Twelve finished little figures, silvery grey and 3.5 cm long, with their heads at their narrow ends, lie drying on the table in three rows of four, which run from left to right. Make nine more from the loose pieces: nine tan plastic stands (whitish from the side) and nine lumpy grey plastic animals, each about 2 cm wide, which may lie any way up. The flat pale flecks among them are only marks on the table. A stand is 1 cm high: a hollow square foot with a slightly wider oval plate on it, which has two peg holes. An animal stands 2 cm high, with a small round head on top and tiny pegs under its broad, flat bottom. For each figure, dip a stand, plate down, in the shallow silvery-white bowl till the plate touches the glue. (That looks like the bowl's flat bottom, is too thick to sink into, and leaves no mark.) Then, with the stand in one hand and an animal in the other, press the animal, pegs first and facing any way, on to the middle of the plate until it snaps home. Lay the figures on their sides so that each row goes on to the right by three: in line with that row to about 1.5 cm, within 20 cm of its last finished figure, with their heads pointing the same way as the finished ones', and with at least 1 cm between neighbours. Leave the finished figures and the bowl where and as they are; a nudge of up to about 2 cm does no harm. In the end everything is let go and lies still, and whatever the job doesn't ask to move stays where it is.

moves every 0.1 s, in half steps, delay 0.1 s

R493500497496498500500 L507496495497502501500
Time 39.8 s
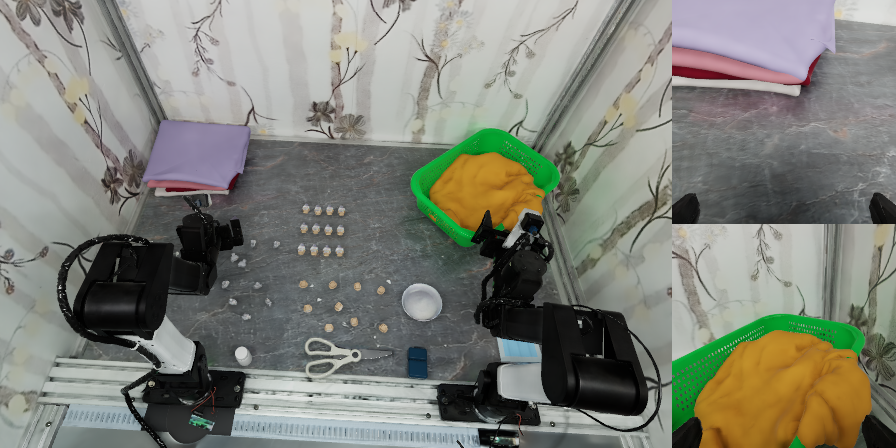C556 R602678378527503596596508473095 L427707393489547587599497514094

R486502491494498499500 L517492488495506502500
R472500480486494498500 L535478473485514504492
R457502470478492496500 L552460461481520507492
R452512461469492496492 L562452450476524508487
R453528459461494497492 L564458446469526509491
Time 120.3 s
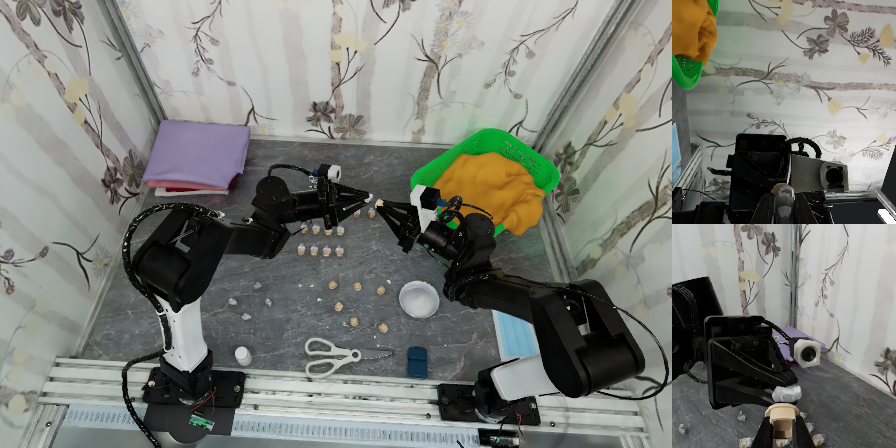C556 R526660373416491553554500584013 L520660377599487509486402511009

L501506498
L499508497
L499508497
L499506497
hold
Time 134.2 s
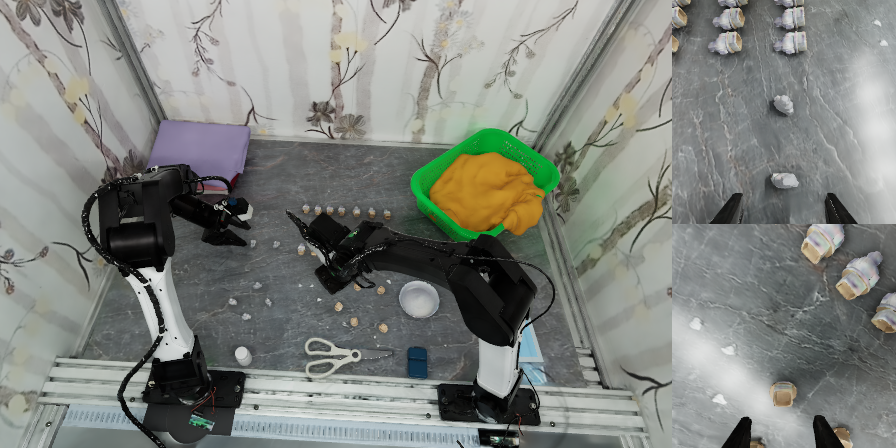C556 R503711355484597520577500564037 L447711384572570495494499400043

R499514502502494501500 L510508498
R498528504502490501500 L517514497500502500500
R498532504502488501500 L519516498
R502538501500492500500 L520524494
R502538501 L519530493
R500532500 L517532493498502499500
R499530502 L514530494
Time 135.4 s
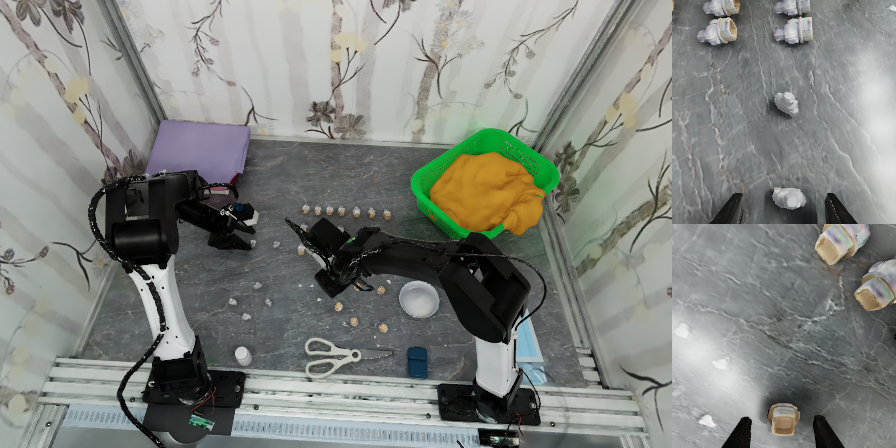C556 R502716355482596520573499568037 L449717385571570495494500400043

R505514498 L508510493
R505512498 L508508493
R502508501 L508508493
L508508493
L508506493
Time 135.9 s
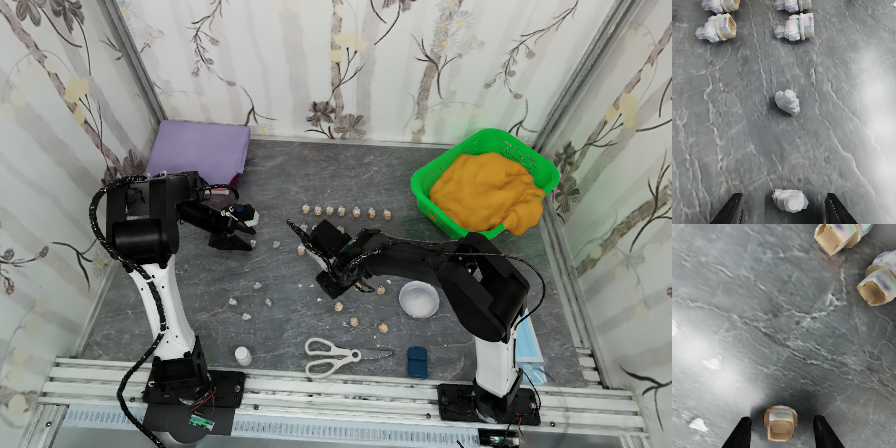C556 R503718355483596520573499568037 L450718385571570495493500400043

L504504495
hold
hold
R501500498500500500495 L500500500501500498495
R501500498500500500495 L500500500501500498495
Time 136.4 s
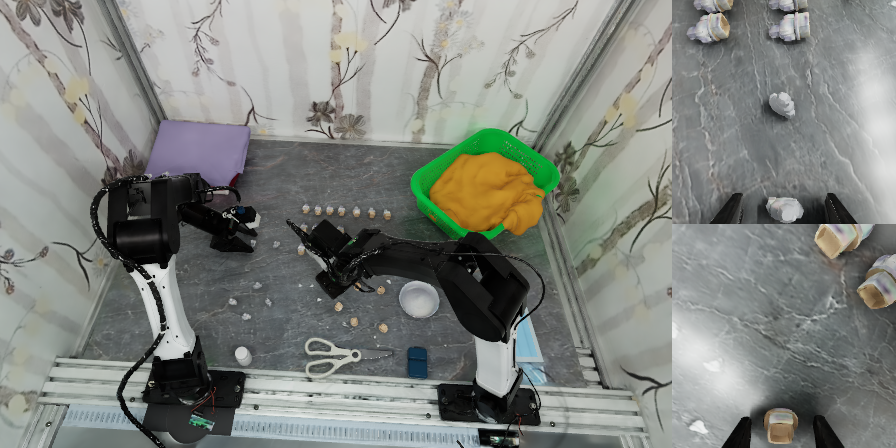C556 R503718355482596520573499568037 L450718384571570494493499400043

R501500498500500500490 L500500500501500498490
R498498499500500500490 L500498500501500498490
R498498499500500500490 L503498499499500497490
R498498499500500500490 L503500499498500499490
R498498499500500500490 L501500498498500499490
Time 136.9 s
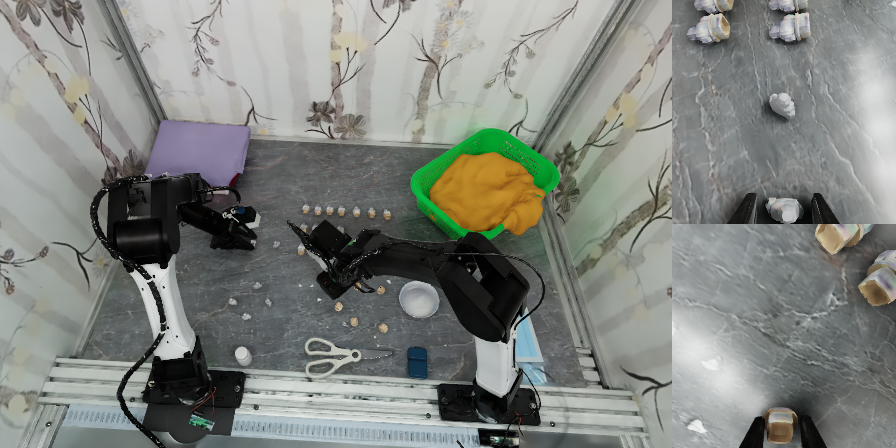C556 R503718355483596520573499568020 L450718384572570495493499400026

R498498499500500500491 L500500500500500500490
R497498501500500500493 L500498500500500500490
R498498499500500500494 L500498500500502500490
R499498502500500500495 L500498500500500500495
R499498502500500500495 L500498500500500500495
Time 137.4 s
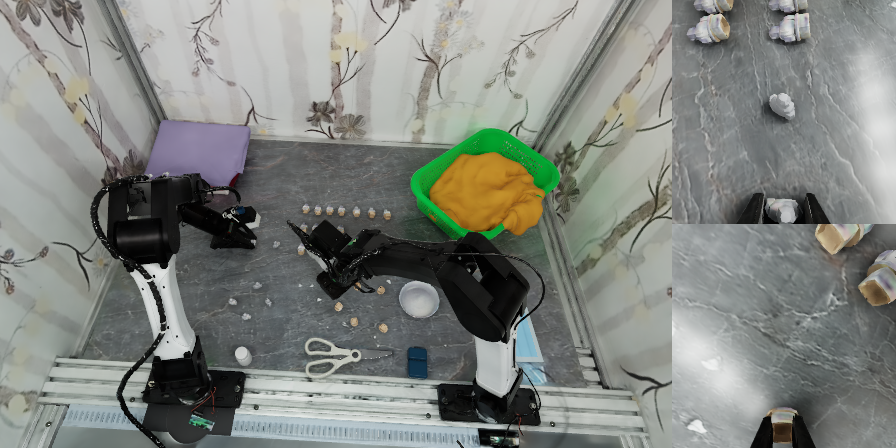C556 R503718355483596520573499568013 L450719384572569494493499400020

R499498502500500500505 L500498500500500500495
L500498500500500500505
hold
hold
hold
hold
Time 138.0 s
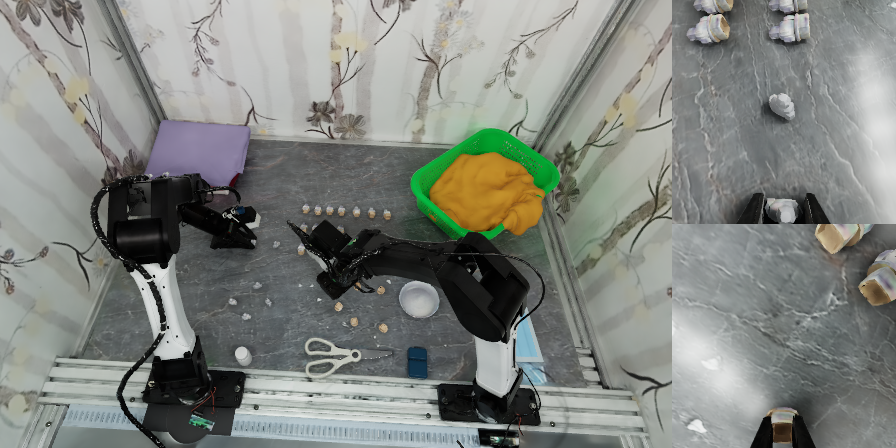C556 R503718355483596520573499568013 L450718384572569494493499400020

hold
hold
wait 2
R503484499 L500490500497500501500
R505470498 L500480500496498500500
R517446497503500504500 L502468501487492500500
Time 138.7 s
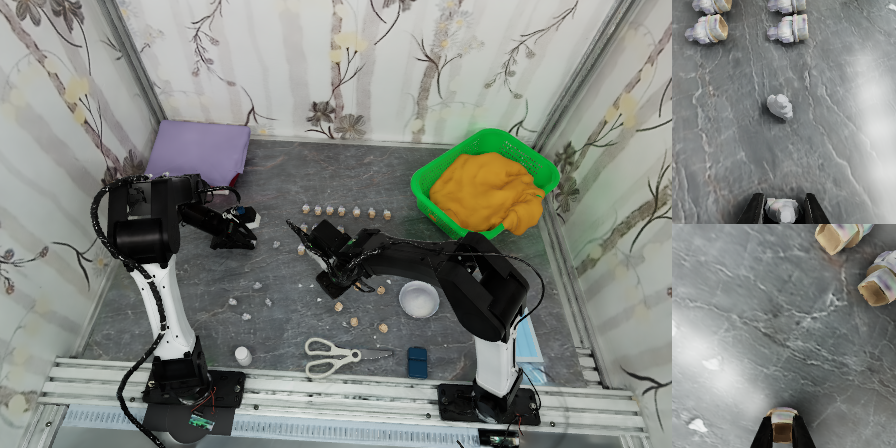C556 R503718355483597519573499568013 L451718383572569494493498400020

R531422495506502505500 L505458503482486500500
R533416496508502506500 L506458501480484499500
R555428491510502507500 L510458498476482499500
R577456484507502503500 L511454496473478500500
R590478479506504501500 L511452501473478500500
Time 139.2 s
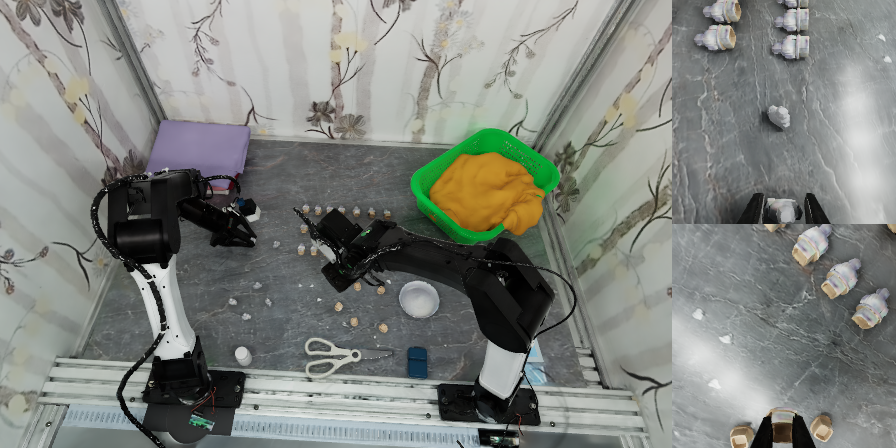C556 R506707355479595522574500568013 L451715383573568491499487401020

R591484482508504502500 L512452499472478502500
R586484484511502505500 L511450501474478503500
R587488486514500507500 L512450499474478503500
R558488495512500508500 L509456500481484502500
R555488496514500509500 L512460499481484502500
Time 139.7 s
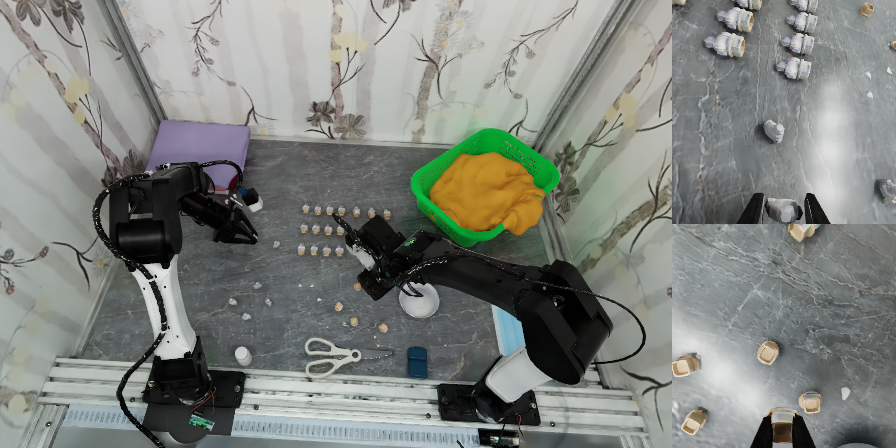C556 R527705350482595525576498565013 L453710382573566486512467407020

R560490496517500511500 L516462499481482502500
R579494487517502511500 L520464496477480502500
R557492492515500510500 L516466499486484502500
R551488496515498510500 L519468498483484503500
R556492494515498510500 L521470497480482504500
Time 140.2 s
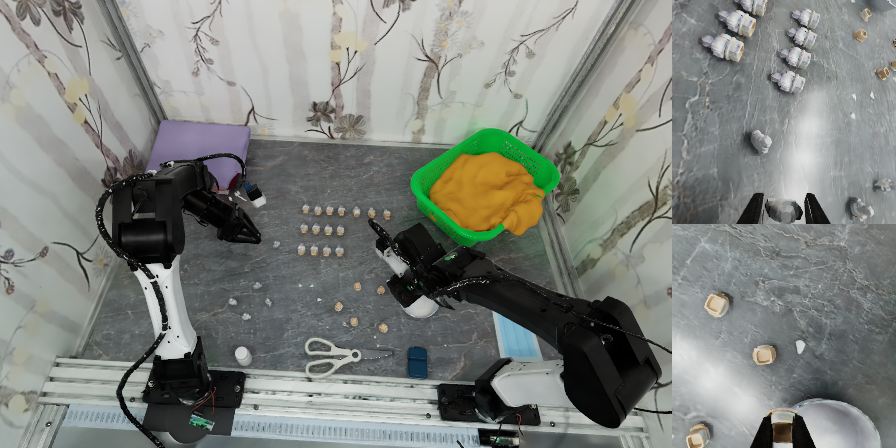C556 R540705348480593531578497562013 L456708381574565483520454414020

R570494489514500509500 L524474496478480505500
R562508486507500503500 L530474492471476504500
R548524483498496499500 L533476492466472506500
R532552475486494493500 L537476487462470506500
R520566472476494490500 L540480486457470506500
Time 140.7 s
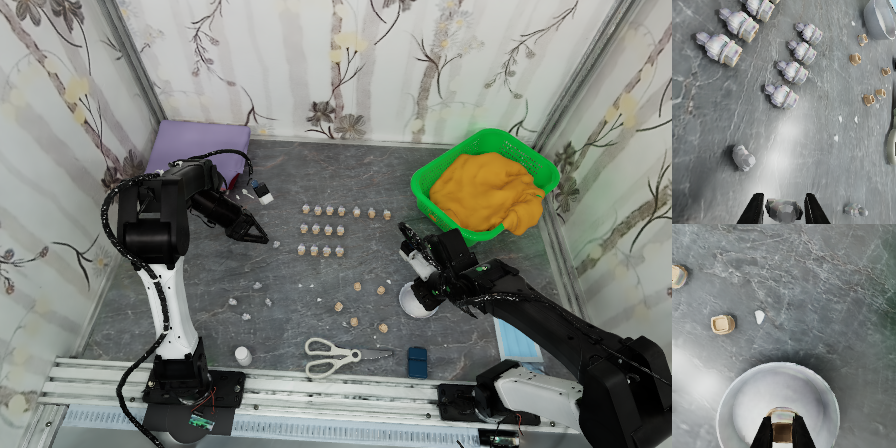C556 R552705347478591535580496560013 L461707379575563479532438428020

R509566471474496490500 L538480485456468508500
R509560471476498490500 L537480487456468508500
R510546476481498493500 L536478486455468510500
R510540476485498495500 L532476489455468510500
R510538476485498495500 L532472489455468510500
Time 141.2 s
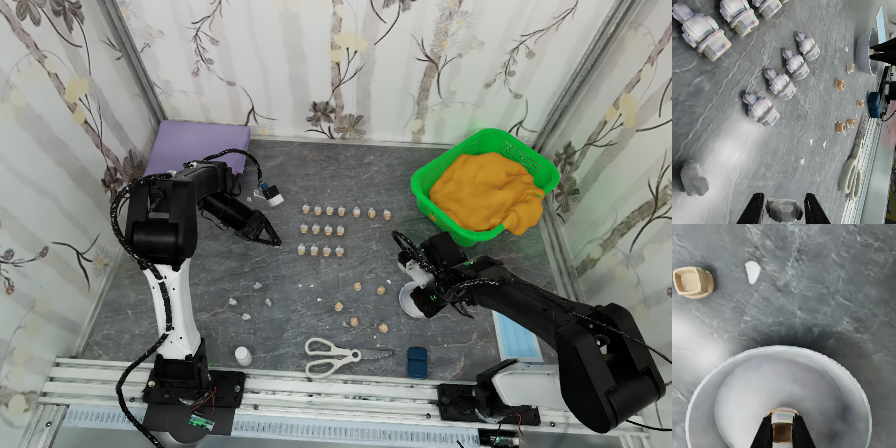C556 R555715344484597521579499562013 L469706376576560474546423456020

R510542474483500494500 L529468490455470511500
R511544472483500494500 L528466487455470511500
R515546469482500491500 L529464490454470513500
R514534471489500495500 L529462492455470514500
R512522475495500497500 L529458494455472514500
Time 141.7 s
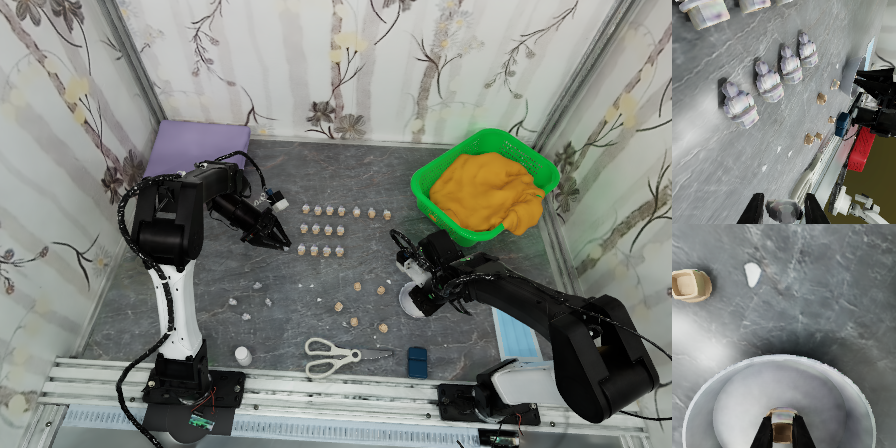C556 R554716344485597519578500562013 L474704373576556468556418490020

R508496484505500503500 L529458494455472514500
R503474493516500508500 L529458494455472514500
R499446502527500513500 L529462492455472516500
R493422514537500520500 L527464491455474516500
R493442510528500516500 L520468496465480512500
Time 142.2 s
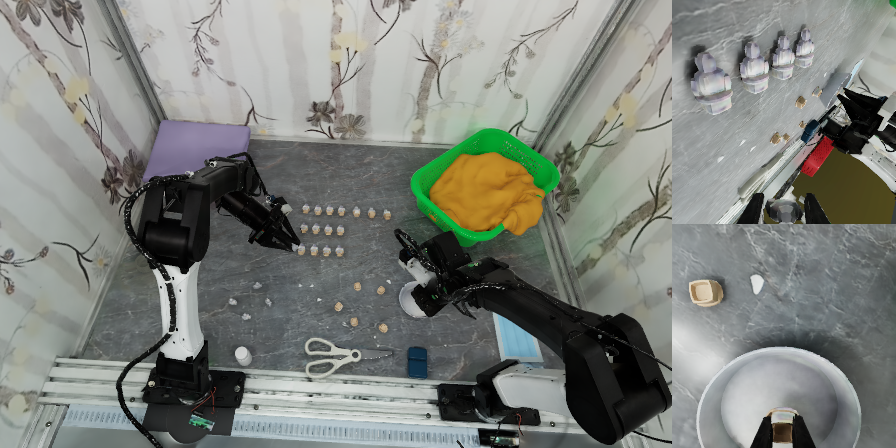C556 R554710345480594528578498562013 L480700371577553464563425522020

R490450506524496518500 L520468496465480512500
R484452506523492522500 L521470493462478515500
R475444510528488529500 L525472490456478517500
R466438515534484536500 L528472489455478516500
R462444515534480541500 L521474493463482513500
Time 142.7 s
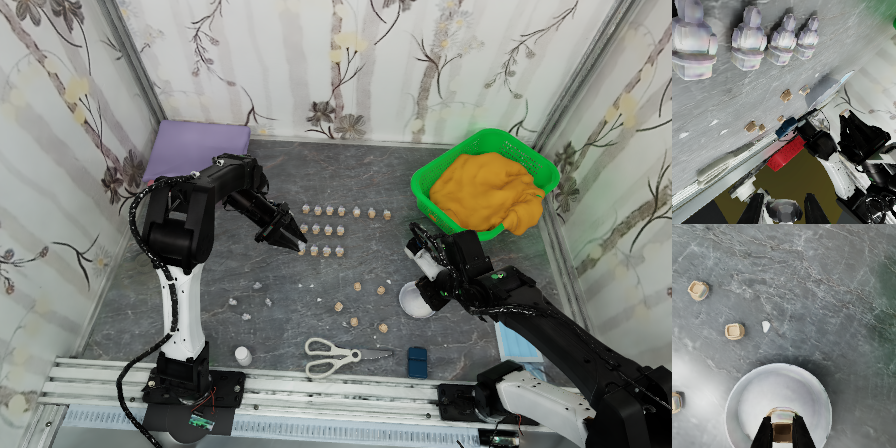C556 R551698347468584543577498564013 L485697369577551461564438546020

R459444516534478541500 L514480494470484512500
R456440517535478542500 L517482493477488511500
R453434519539478543500 L523480493482490509500
R456434518539478543500 L545466489480490508500
R458434518540478542500 L563452488478490509500
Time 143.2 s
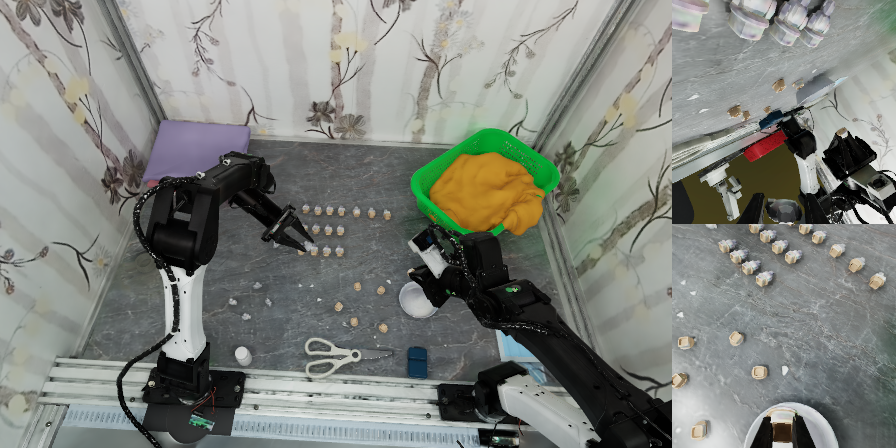C556 R546690350446567551571504570013 L489694367577548458564452560020

R466440515534482534500 L559450493483490507500
R467440513535484533500 L562440496483488507500
R468438511536484535500 L564438496480484508500
R472442511534486532500 L562436496482484509500
R472438511534486534500 L570430494480484510500
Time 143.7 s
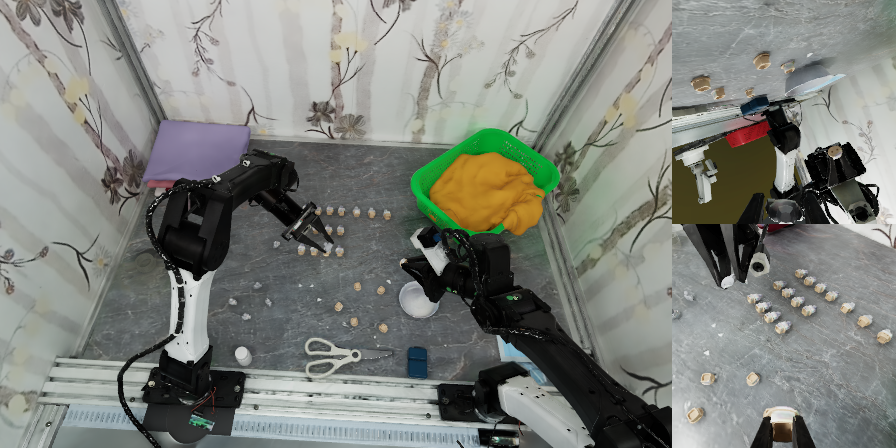C556 R541684352431548554564505577013 L501689364575546453564467570020

R472432513537486538500 L572426493477482511500
R475440510533488534500 L562434496480484510500
R477442507531490533500 L559434497478482509500
R480438506532490531500 L555436497478482509500
R480442504531490528500 L552440498480484508500
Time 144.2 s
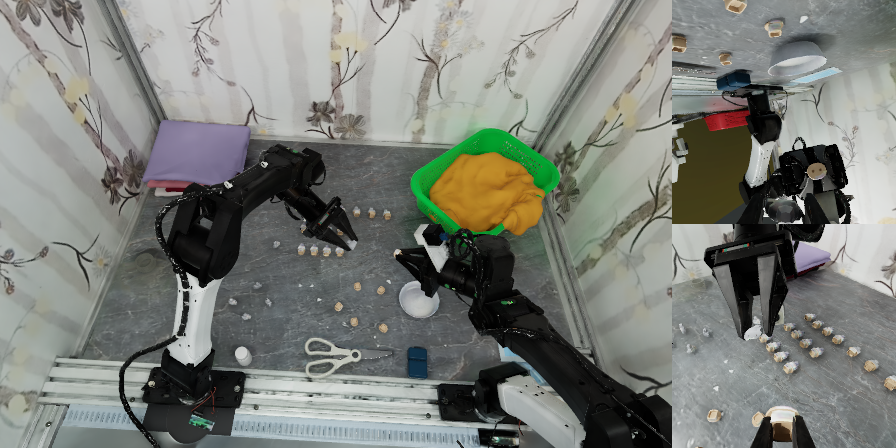C556 R537677354421529555558504581013 L514681361575545451561484578020

R486452502526492524500 L540448499487488505500
R490456497522494519500 L536454500489490504500
R494462495519496516500 L529460501492490503500
R495468493516496512500 L529462501495492502500
R496476494514496511500 L527464500496494500500
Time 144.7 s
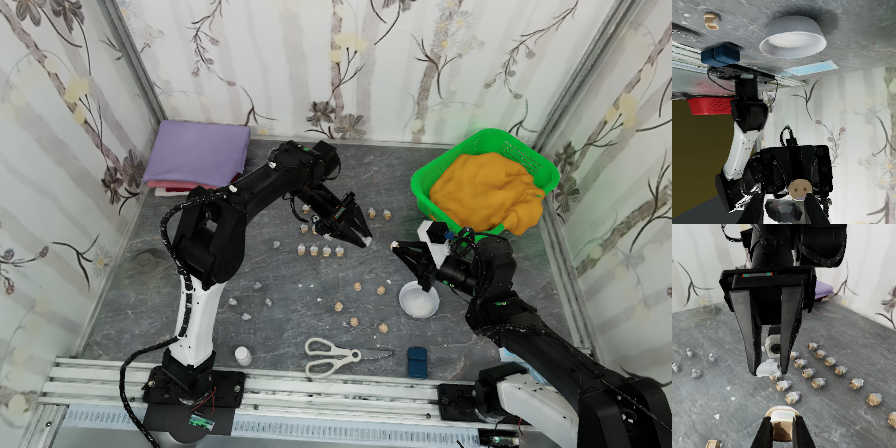C556 R535672356417516554555502583013 L521676360575543450557497582020

R496482494511496510500 L524464501498494499500
R496484494511498510500 L523466502
R499484493510498507500 L521470502500496500500
R499486493508498506500 L522468500
R500488491508500506500 L518470500
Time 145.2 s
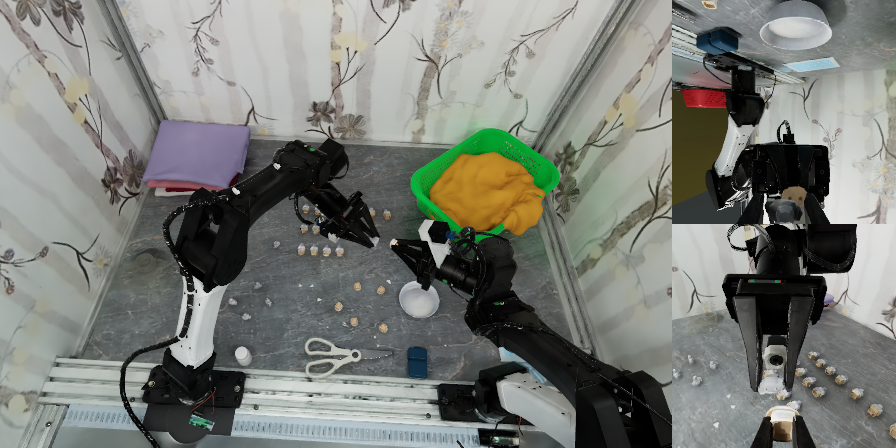C556 R534671356416512554554501584013 L524674359575543450555502584020

R499488493506500505500 L513480502
R501490494507500503500 L508482506504496497500
R504486497507500503500 L505482507504496495500
R501488498505500503500 L505482507506498496500
R499494497 L505482504506498496500
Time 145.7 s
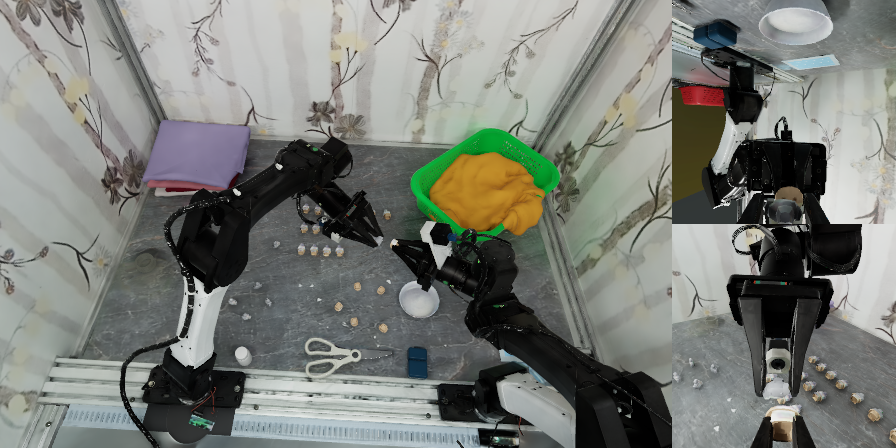C556 R534670355416509554554500584013 L526673359575543450554504584020

L503482504506498496500
L504484502506500496500
L500484500504500495500
L499486497
L499490497
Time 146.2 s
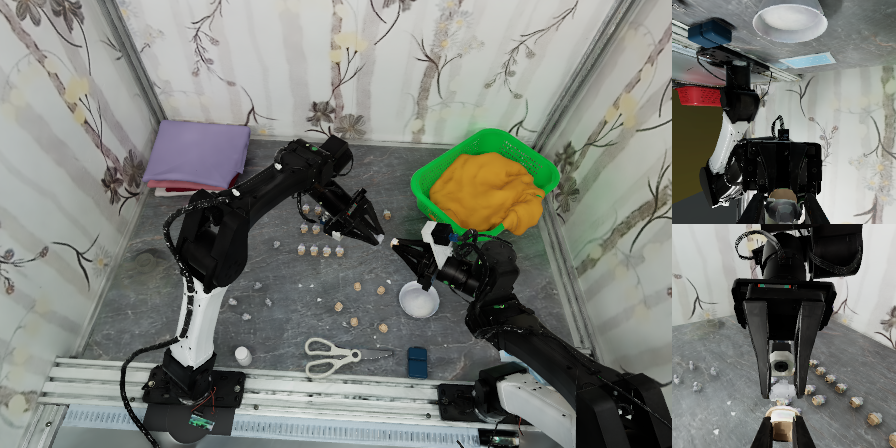C556 R534669355416508554554500584013 L526672359576543451554503584020

L501494498
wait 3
L500504500
L500504500
L500504500
L500504500
L500504500
L500504500
L503506499
L503506499
L506510496
L510512494
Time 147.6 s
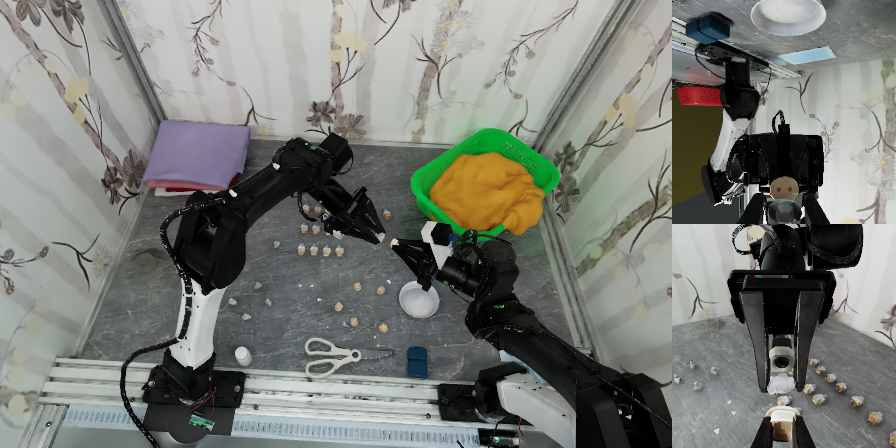C556 R534669355416508554554500584013 L526670359576542451554500584020

L510512494
L507510495
L506504496
L504502497
L504500495
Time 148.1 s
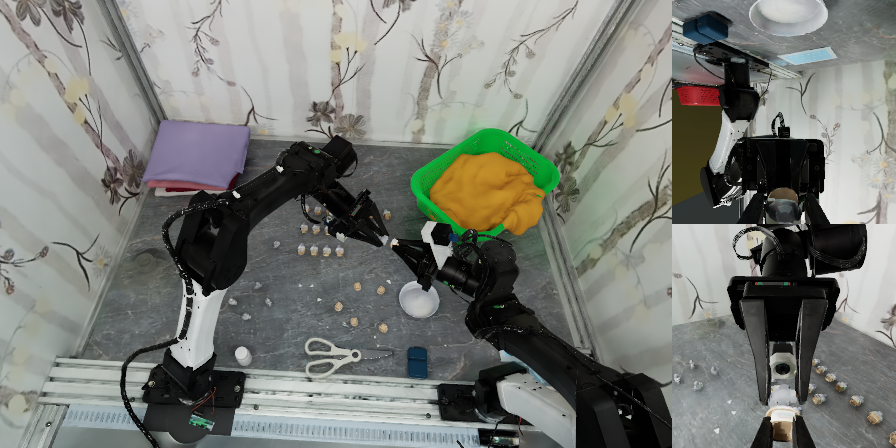C556 R534669355416508554554500584013 L528671358576542451554501584020

L504500495
L502500496
hold
hold
L496500498
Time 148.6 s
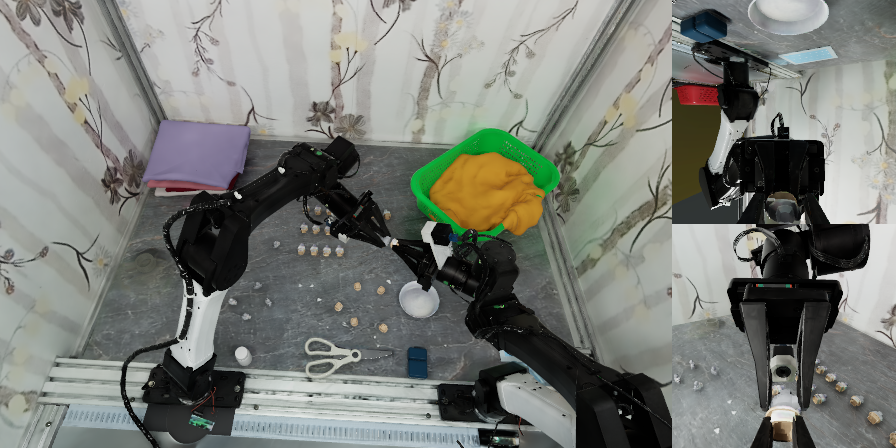C556 R534669355416508554554500584013 L529671358576542450554501584020

L496500498
L496498498
L498496499
L497496501
hold
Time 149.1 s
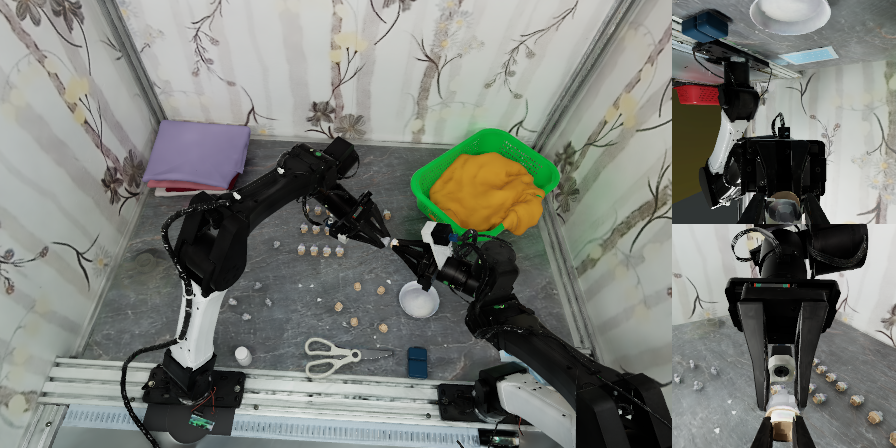C556 R534669355416508554554500584013 L529671357576542451554501584020

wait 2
L503502499
L505500498
L512498494
L517494488
L522492486
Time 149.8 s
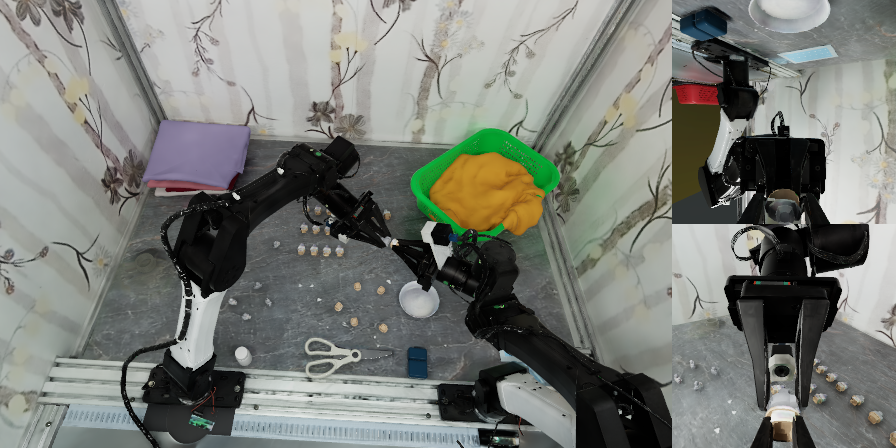C556 R534669355416508554554500584013 L529671357576542451554501584020

L523490484
L517494488
L520492487
L524490483
L518492486
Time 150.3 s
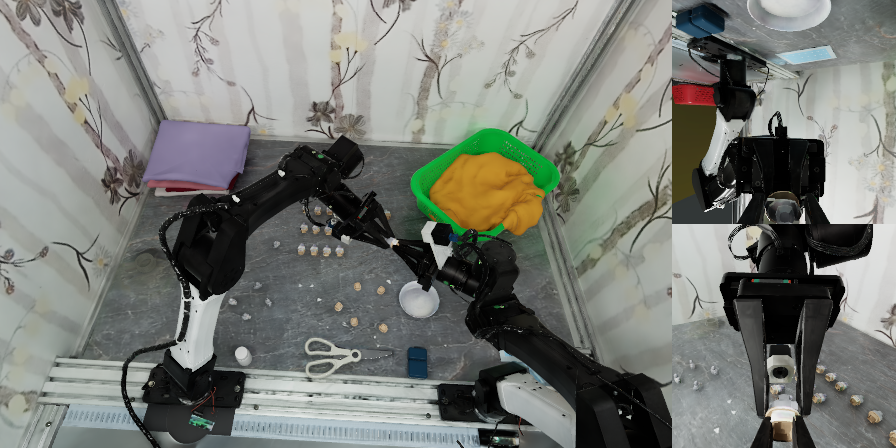C556 R534669355416508554554500584013 L531670356576543452552503585020

L511494490504504497500
L510494489503504495500
L506496492503506495500
L501498494503506495500
L501498494502504496500
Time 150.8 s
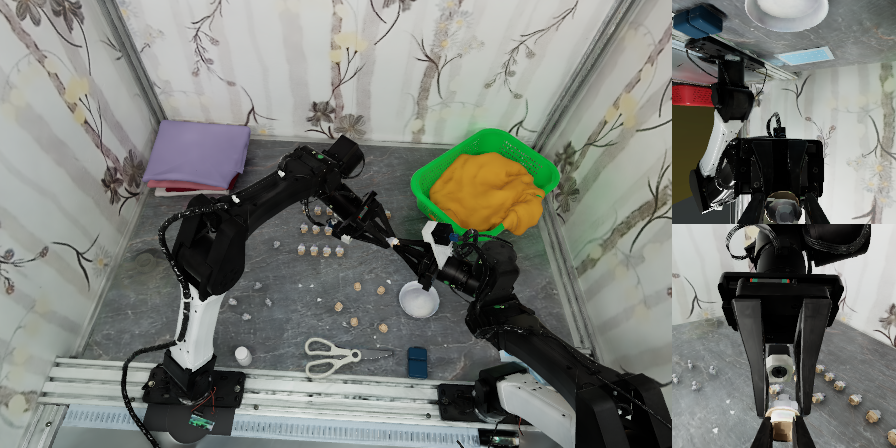C556 R535669355416508554554500584013 L532670356577544453552502586020

L501498494
L501498494
L501498494
L501498494
L501498494
L501498494
L501498494
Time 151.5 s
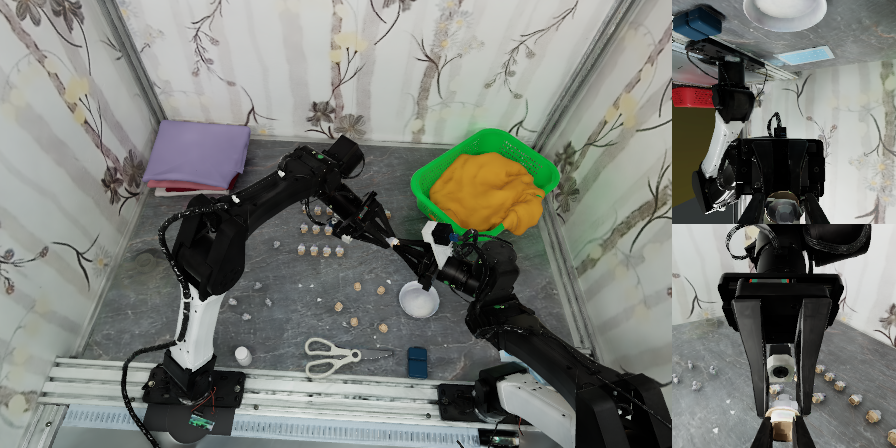C556 R534669355416508554554500584013 L532670356577544453552501585020

L503498495
L503498495
L503498495
L503498495
L503498495
L503498495498502499520
L502498496498502499520
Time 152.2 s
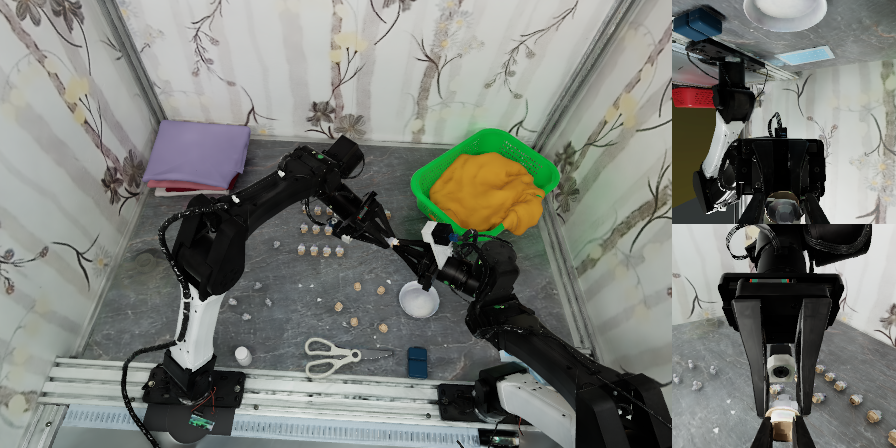C556 R534669355416508554554500584013 L532670356576543452553501585023

L501500498500502500513
L496502509
L496504513
L498504514
L498504514
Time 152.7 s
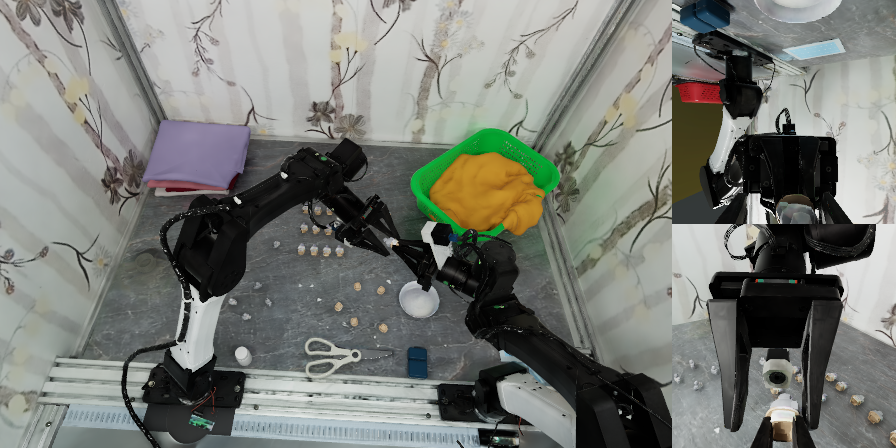C556 R534669355416508554554500584013 L532670353576542449555502584039

L498504514
L492502516
L488504516
L470504521
L455508525
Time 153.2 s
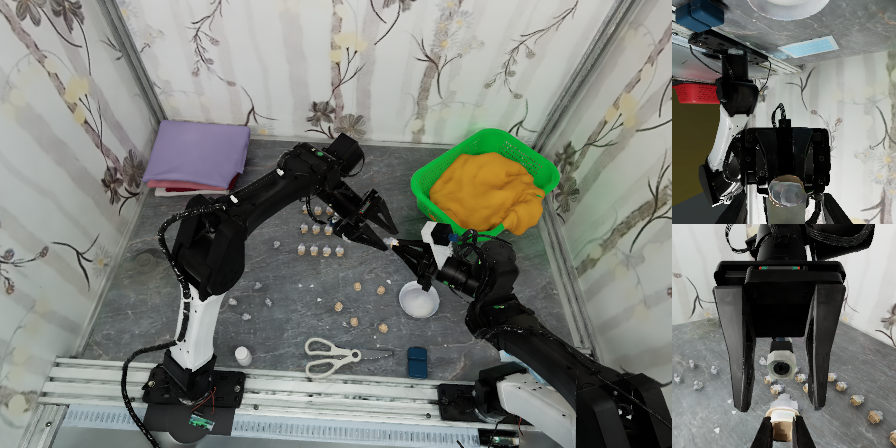C556 R534669355416508554554500584013 L531667356577542451554499584039

R500504504498502499500 L434526517505498507500
R499508506496506498500 L422544505511500510500
R500508509496506498500 L436548489511502510500
R493522523494514495500 L435540478520504510500
R487536536488520492500 L431534473529504509500
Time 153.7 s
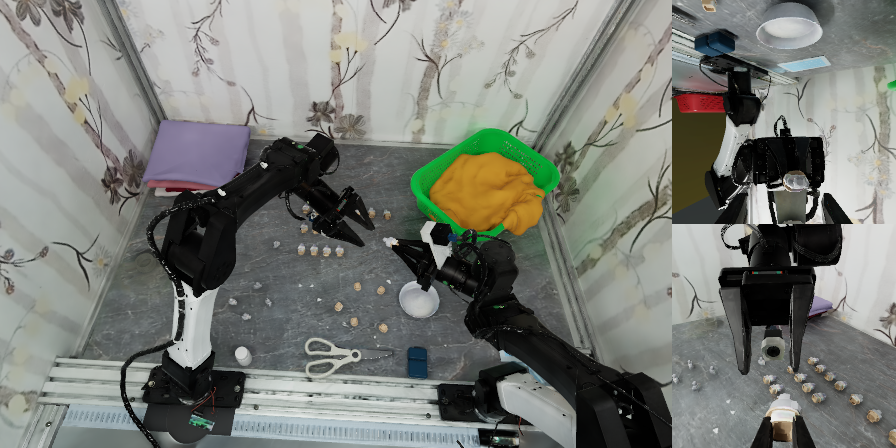C556 R534670356417509555555501584013 L519672359577545454552498585039

R483540545486524491500 L426536473531504509500
R485538559486534491500 L423544480541504511500
R483530572486544491500 L423552485547504514500
R487516563492538494500 L441546489540504513500
R489516568491544496500 L439546493544506515500
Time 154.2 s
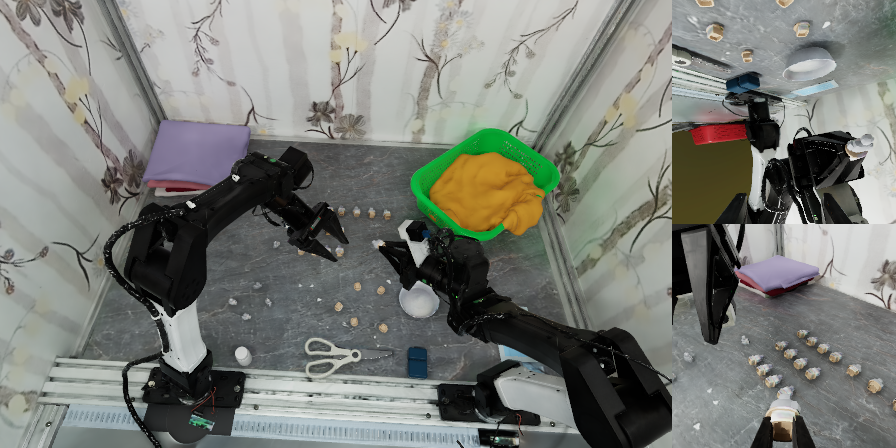C556 R528682362426524563565505575013 L505677354573557462554485583039

R491522573489550495500 L434550495548508516500
R491514560493540497500 L445546494537506516500
R493514561493544497500 L439546493540506517500
R495516564491550496500 L436548495546508520500
R494510553492542498500 L445546494538506518500
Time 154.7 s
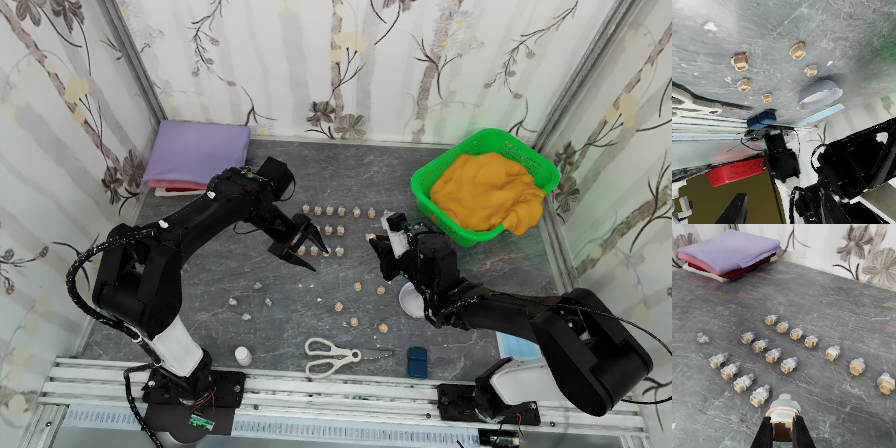C556 R525689371443534575581506559013 L494683351568569474558471576039

R493520552490544497500 L442542496541508522500
R498532555487550494500 L438546499545510522500
R488546561482556491500 L427554496549512528500
R488550561480560490500 L425554495551512532500
R499550557483562489500 L428550501553514532500
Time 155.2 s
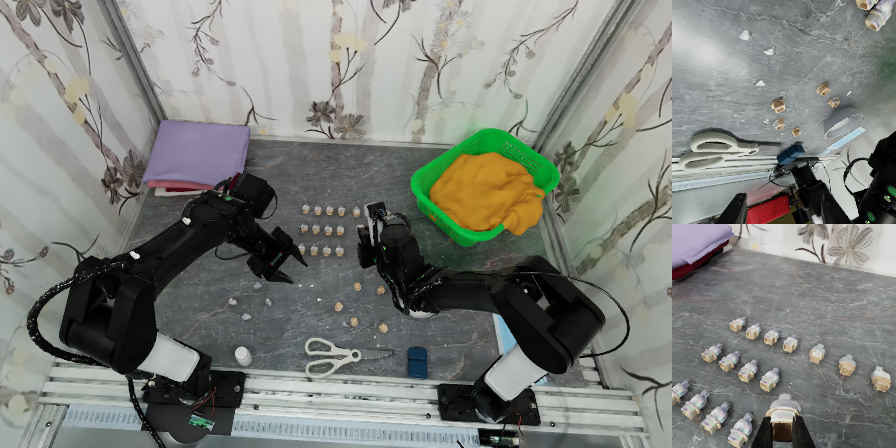C556 R519695381464542583593505537013 L482690347559580489565461565039

R505554554484562488500 L430550502554514535500
R513566546486554489500 L429550504553514537500
R517572539489544490500 L430548506551514538500
R523556522493530492500 L448536511539512530500
R523546513496520494500 L451534514534512530500
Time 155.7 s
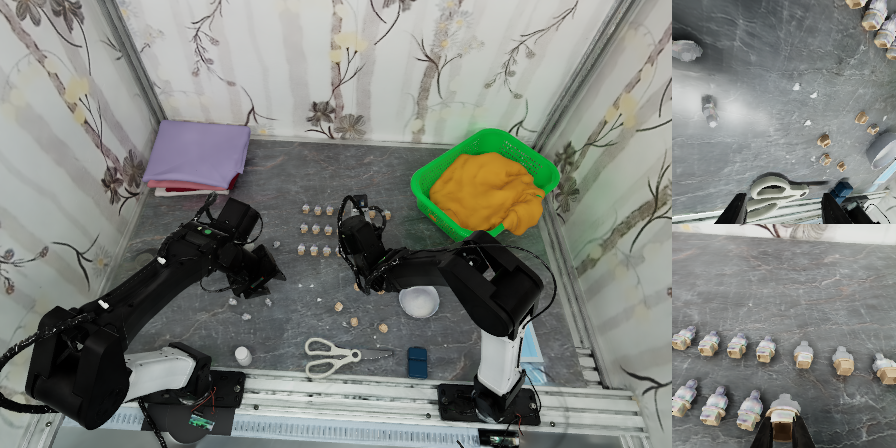C556 R516706392491550586600502510013 L470697343544589508577457547039

R516532512499514497500 L454532513533510529500
R513528515501510498500 L454534509533510529500
R506520514503508499500 L464526509526508524500
R506508512504508502500 L470522512524508520500
R506498512505508503500 L474520512522506519500
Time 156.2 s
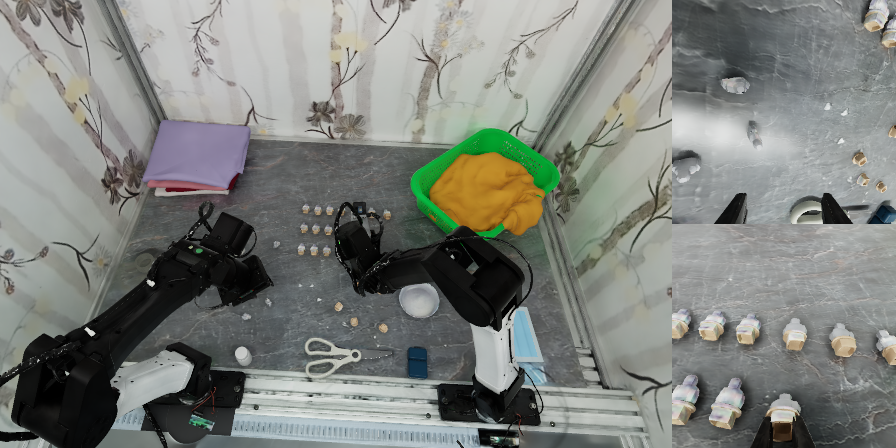C556 R517714392495553584600499506013 L463700343534592519585461536039

R506498512504508502500 L473522509520506519500
R506500510504508500500 L473520509520506519500
R506504510503508499500 L475518510518506518500
R506504510503506499500 L475518510518504518500
R506502510503506499500 L479518512518504518500
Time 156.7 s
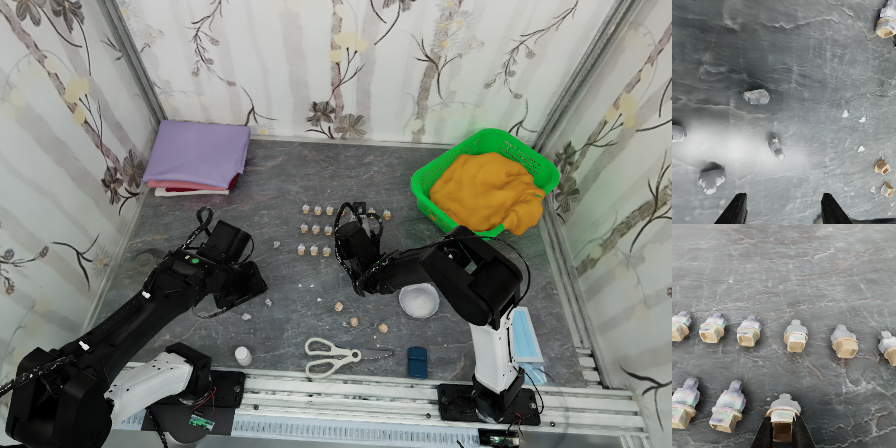C556 R517714392495553585600500506013 L459702342528593525588465531039

R506500510503506499500 L483516512515502514500
R507500508503506499500 L488512512512502512500
R507500508503506499500 L491510514509500509500
R507500508503506499500 L493510514510500507500
R505500507502506501500 L494510513508500506500
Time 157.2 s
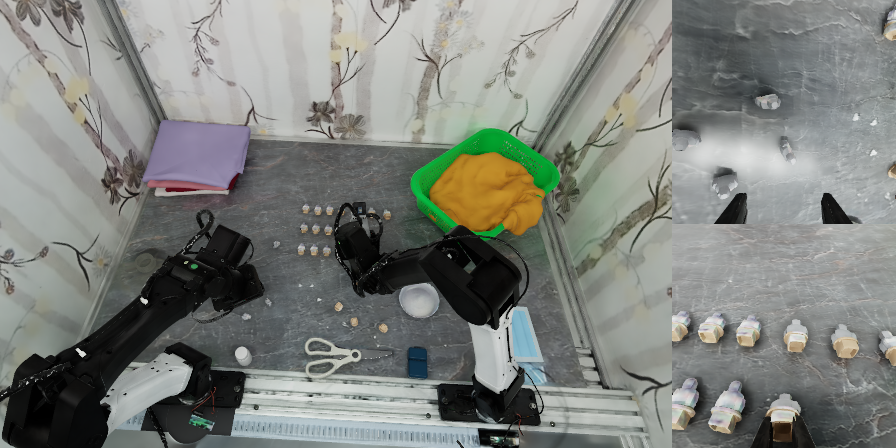C556 R517714392495552585600500506013 L458703342525593527590467528039

R505498507 L494510513508500506500
R505498504 L495508511506500505500
R504498502 L496504509505500504500
L497502505
hold
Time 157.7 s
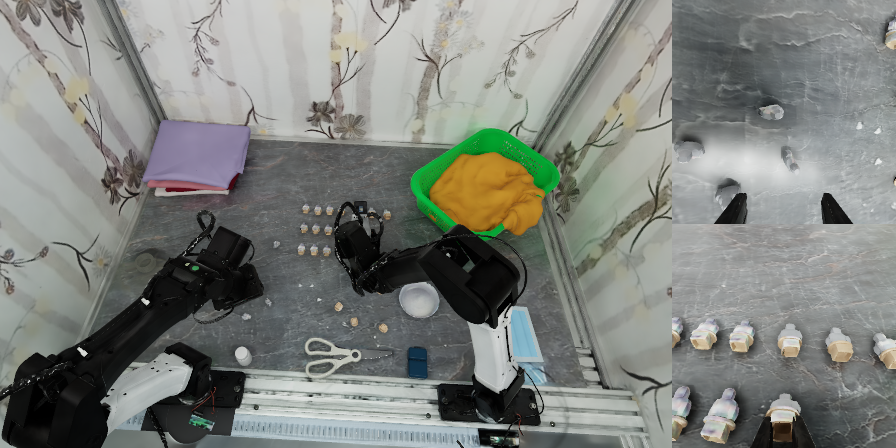C556 R518714393497551586600500503013 L457704343523592530591468527039

hold
L501504498
hold
hold
hold
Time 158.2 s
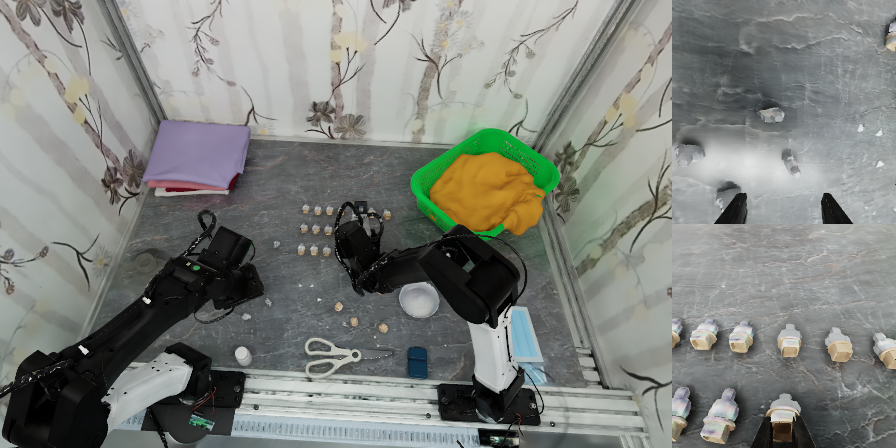C556 R518714393497551586600500503013 L457704344522593531591469527039

hold
R498500499500500500514 L483508494510506511500
R500500500500500500514 L465518490520510523500
R498500499500500500509 L448522488528512534500
L441518494534514541500
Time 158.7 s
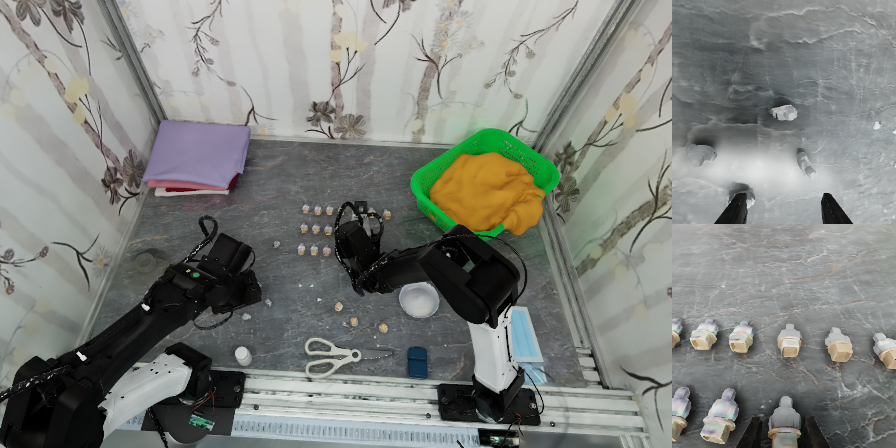C556 R518714393497551586600500503025 L455707342519593532593472524039

R496490494 L440514500533512542500
R495478487499498497500 L439516502532512544500
R494458471494494495500 L449510504526508537500
R495436455488490492500 L461504508521504530500
R485430435480482486500 L474494512515500519500
